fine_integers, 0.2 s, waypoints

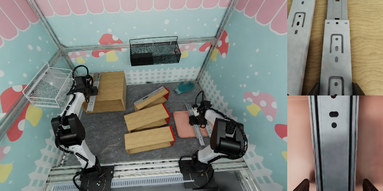R 286 -390 21, 25 0 -97, -2 -100 0, 69. L 523 370 190, 71 2 -71, 2 -100 0, 41. Camera -104 2 863, 63 -2 -77, -6 -100 -3
28643,-39025,2119,-31143,338,-3990,6914,52332,36997,18992,-28924,-267,-11959,4069

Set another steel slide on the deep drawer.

28664,-38964,2170,-31112,244,-3965,6890,52371,36976,19003,-28883,-277,-11966,0
